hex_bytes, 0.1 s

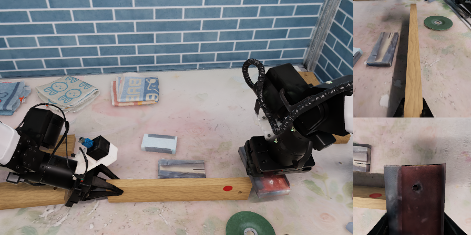R 189 463 378, -7 94 32, 99 2 15, 62. L -108 515 363, 88 47 5, 5 1 -100, 18. Camera 561, 2 66 75, 100 -3 0

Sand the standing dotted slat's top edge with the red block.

7E37998187F3800807C3B800800800800800800FFF
